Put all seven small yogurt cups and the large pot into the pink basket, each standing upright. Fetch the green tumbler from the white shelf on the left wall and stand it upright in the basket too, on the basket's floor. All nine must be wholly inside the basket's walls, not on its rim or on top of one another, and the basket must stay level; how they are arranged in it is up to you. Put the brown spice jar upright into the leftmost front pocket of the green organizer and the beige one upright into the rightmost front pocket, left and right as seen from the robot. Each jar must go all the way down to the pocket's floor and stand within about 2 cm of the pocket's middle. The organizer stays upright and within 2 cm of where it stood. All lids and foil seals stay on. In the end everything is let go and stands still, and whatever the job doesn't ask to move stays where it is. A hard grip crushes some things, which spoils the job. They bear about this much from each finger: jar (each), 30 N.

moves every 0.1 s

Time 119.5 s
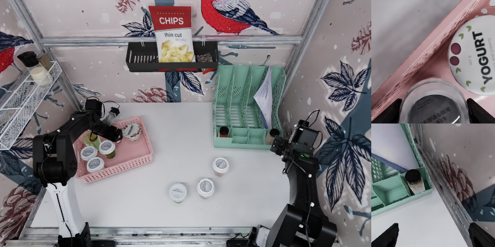C550 R603674365533567567589500455084 L409705404517592535590500457081

L499498500
L499498500
L500487500
L500477500
L500462501
L501449503
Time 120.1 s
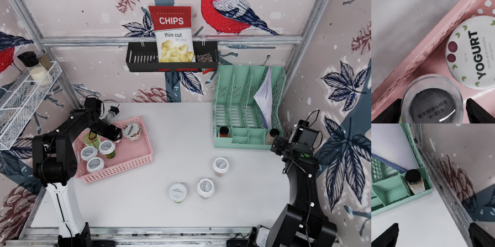C550 R603674365533567567589500455084 L409703403517593533590499457081

L515455497504502500505
L528464489504504499505
L549474479505506497500
L566479474507508496500
L576480474509509495500
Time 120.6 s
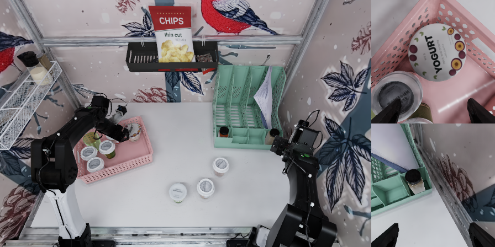C550 R603674365533567567589500455084 L423696395521593531587497450084

L578478479512509494500
L578477483514508493500
L577477483514507492500
L577477483514507492500
L577477484514506491500
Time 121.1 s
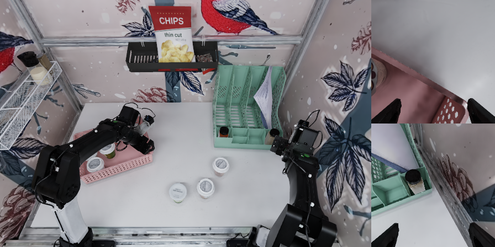C550 R603674365533567567589500455084 L456696382532589533577495436084

L577477484514506491500
L577477484514506491500
L577476484514506491500
L577476484513506490500
L577479483512505490500
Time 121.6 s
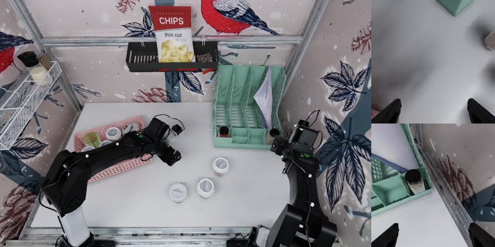C550 R603674365533567567589500455084 L484694372543583535567496426084

L578482484511505490500
L581484485511506490500
L583483486511506490500
L577481487511505490500
L571480489510504490500
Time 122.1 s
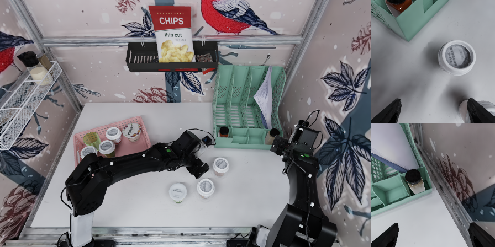C550 R603674365533567567589500455084 L517693359554577534555498416084

L555481494509502491500
L543482498508501492500
L526484503506499494500
L517484506505498495500
L511485507505498495500
